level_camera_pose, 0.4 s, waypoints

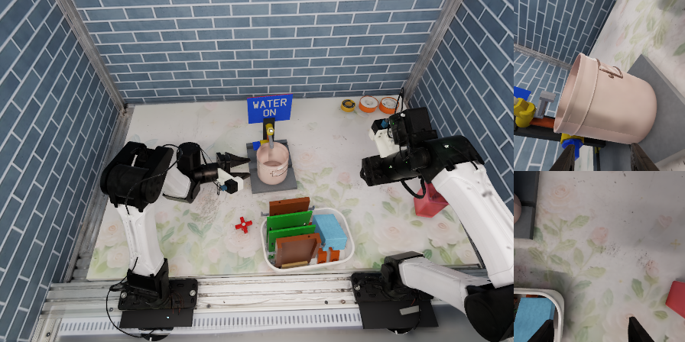R 289 623 424, -10 89 45, 98 0 20, 59. L -50 750 532, 94 18 28, -3 88 -47, 48. Camera 836, -2 82 57, 100 2 0
R572656356490589545598500520059 L488687383594518528497588453048

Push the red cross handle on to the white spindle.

R572656356491588546598500520060 L482695359577557527502541409059
